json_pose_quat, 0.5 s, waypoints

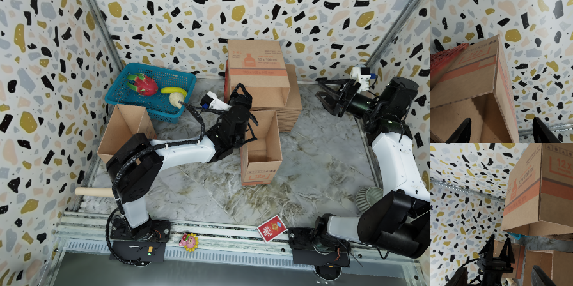R 366 -252 348, 61 78 -10, 18 -27 -95, 59. L 400 -4 282, 100 -5 -3, 1 -25 97, 55. Camera -146 49 859, 52 2 -86, 5 -100 1
{"right": {"position": [0.366, -0.252, 0.348], "rotation": [0.591, -0.732, 0.129, -0.315], "gripper": 0.059}, "left": {"position": [0.400, -0.004, 0.282], "rotation": [0.441, 0.575, 0.427, 0.541], "gripper": 0.055}}

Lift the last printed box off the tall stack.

{"right": {"position": [0.364, -0.250, 0.352], "rotation": [0.591, -0.730, 0.124, -0.320], "gripper": 0.060}, "left": {"position": [0.413, -0.026, 0.278], "rotation": [0.448, 0.497, 0.507, 0.543], "gripper": 0.059}}
